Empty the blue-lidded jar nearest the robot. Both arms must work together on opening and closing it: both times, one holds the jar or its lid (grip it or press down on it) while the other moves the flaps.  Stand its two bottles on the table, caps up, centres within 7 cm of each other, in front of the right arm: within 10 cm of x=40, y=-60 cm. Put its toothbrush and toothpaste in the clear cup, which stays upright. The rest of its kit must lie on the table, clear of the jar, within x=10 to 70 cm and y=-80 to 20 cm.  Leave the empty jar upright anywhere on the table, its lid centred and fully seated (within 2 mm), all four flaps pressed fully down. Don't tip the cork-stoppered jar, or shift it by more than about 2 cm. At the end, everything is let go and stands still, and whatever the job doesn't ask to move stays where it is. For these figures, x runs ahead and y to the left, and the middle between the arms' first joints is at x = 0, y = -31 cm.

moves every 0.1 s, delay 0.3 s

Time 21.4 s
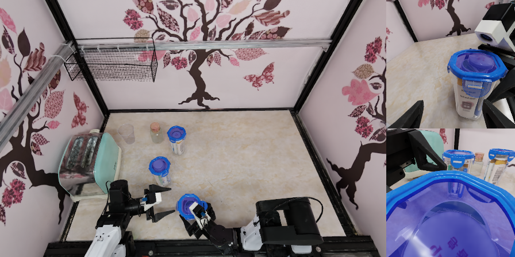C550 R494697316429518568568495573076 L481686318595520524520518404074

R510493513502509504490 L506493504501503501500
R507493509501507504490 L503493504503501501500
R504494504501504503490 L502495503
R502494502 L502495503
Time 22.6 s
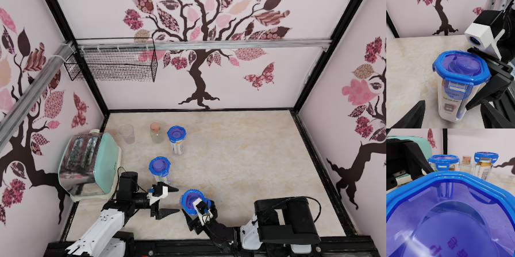C550 R497696320436514575576497565076 L486686318597523510509506401072

hold
R502510498495499493490
R504520497490499487490
R502513498489499489490
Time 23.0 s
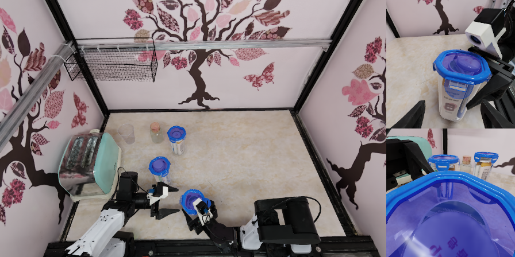C550 R497696320436514575576497565076 L486686318597523511509507401072

R499505500490500492490
R496502501493500496490
R495502501495500497490
R497505500497500497490
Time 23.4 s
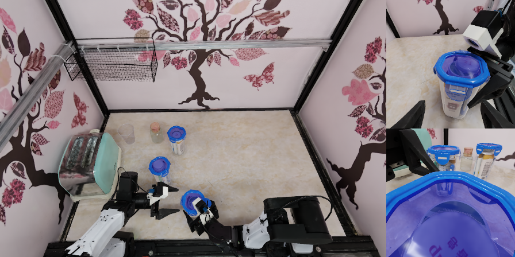C550 R498697319436523573575496566076 L486686318597523511509507401072

R498505500498500497490
R497503501
R497503500
R495493502500501502514
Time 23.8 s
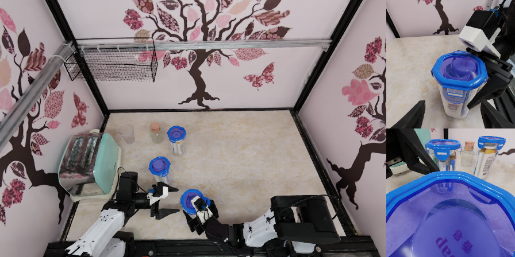C550 R497698320437528572575498566076 L486686318597523511509507401072

R493484503502501506511
R494482502505501509508
R499487500508501509500
R504502498509501504500
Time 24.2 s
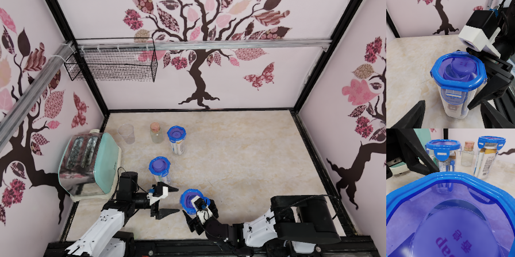C550 R497697320436527572575499566082 L486686318597523511509507401072

R509518497509501498500
R509526495507501493500
R507526495505500492500
R504521496503500492500
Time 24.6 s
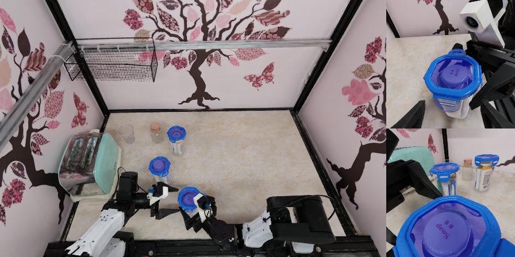C550 R495690320434513574575506566087 L486686318597523511509507401072

R504519498502500492500
R504519498501500491477
R504521497501499490477
R504522497500499490486
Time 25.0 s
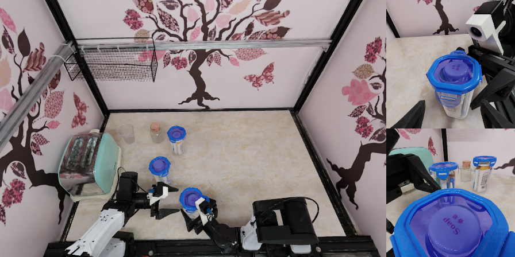C550 R496693320435509575576504565087 L486686318597523511509507401072

R504522497500499490486
R504522497500499490486
R504523497500499489490
R504525498499499488490
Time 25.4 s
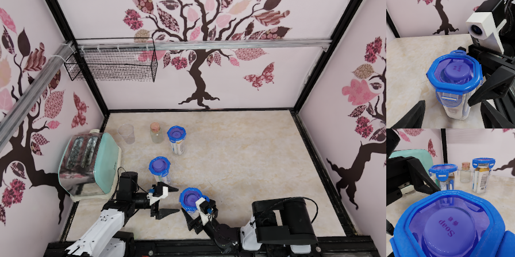C550 R497692320435507575576504565078 L486686318597523511509507401072

R504522498499499488490
R504520498498499488490
R504515498498499489490
R503510498498499490490
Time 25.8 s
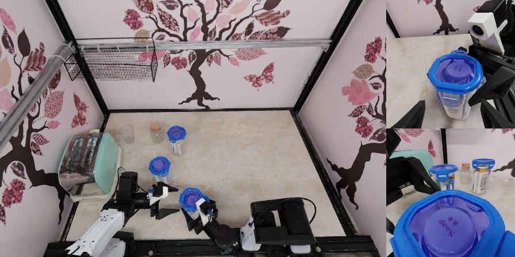C550 R497692320435507576576504565078 L486686318597523511509507401072

R503510498499499491490
R503512498499499491490
R503511498499499492490
R503511498499499492490
R503511498499499492490
